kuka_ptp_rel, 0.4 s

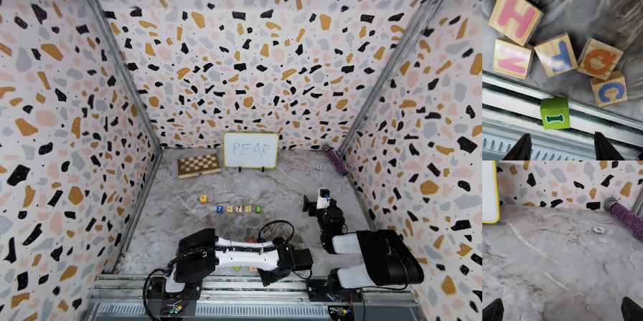R joints 4 86 11 60 4 -3, 356 -296 99, 97 -2 -25, 0 -100 8, 94. L joints -84 112 85 -63 0 -106, 42 -59 62, -1 0 -100, 38 -92 0, 50. Camera -106 64 883, 66 -1 -75, 1 -100 2

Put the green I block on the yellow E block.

L: PTP_REL {A1 -0.04, A2 0.50, A3 -1.42, A4 1.88, A5 -0.18, A6 -0.31}
L: GRIP(50.0)
